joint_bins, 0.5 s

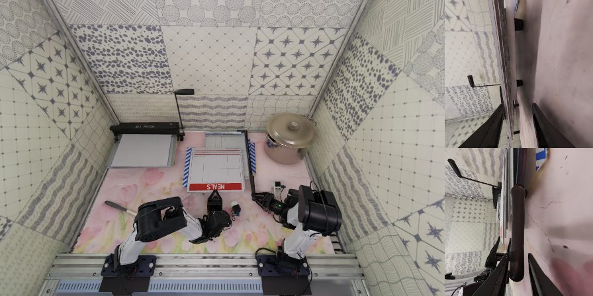R joints -16 99 12 49 -66 43, 274 -220 43, 55 79 -27, 0 -32 -95, 32. L joints -71 124 48 49 -67 66, 281 -31 42, 98 -2 -20, -20 1 -98, 45. Camera -121 -52 888, 64 -1 -77, 0 -100 1

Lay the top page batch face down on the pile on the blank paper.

128 128 128 128 128 128 86 128 128 128 127 128 128 127
